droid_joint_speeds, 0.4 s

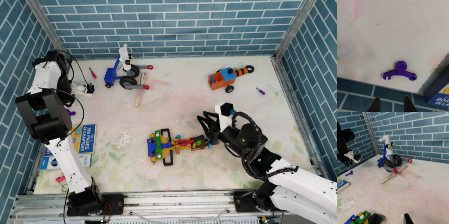R joints 38 54 15 33 -4 10, 257 -90 199, 74 66 -10, 64 -75 -18, 27. L joints 18 127 111 -70 -12 90, 413 471 77, -1 21 -98, -95 -30 -6, 28. Camera -100 31 833, 51 0 -86, -2 -100 -1

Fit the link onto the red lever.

[0.00, 0.00, 0.00, 0.00, 0.00, 0.00, 0.72, 0.00, 0.00, 0.00, 0.00, 0.00, 0.00, 0.68]
